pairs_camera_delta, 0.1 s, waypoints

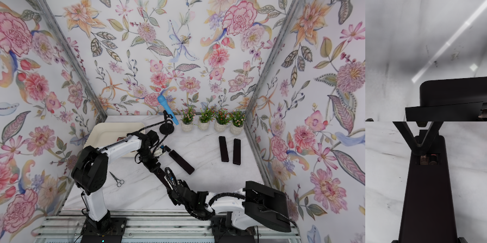R -60 339 771, -56 -5 83, 72 -52 46, 47. L -174 269 845, 16 79 59, 68 35 -65, 82. Camera 870, 0 -68 -73

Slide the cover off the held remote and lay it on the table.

R: position x=-5 y=-3 z=-5 rotation rx=+0.1 ry=-1.6 rz=+0.8 grip=-45 | L: position x=+1 y=-4 z=+2 rotation rx=+1.4 ry=+0.0 rz=-0.2 grip=-1
